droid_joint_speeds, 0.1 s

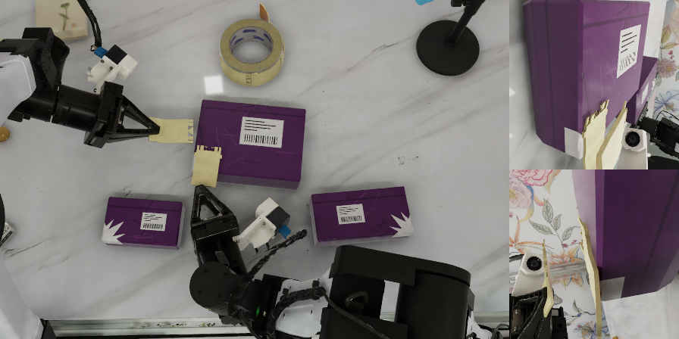R joints 75 120 45 57 56 110, 247 78 68, 94 31 -17, -19 4 -98, 29. L joints 0 117 82 -66 62 12, 348 154 104, -9 -88 -47, -5 -47 88, 1. Camera -1 5 851, 35 -1 -94, -2 -100 0

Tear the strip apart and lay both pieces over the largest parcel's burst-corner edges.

[0.05, -0.26, -0.01, -0.31, 0.02, 0.04, 0.69, -0.10, 0.03, 0.10, -0.20, 0.04, 0.13, 1.00]
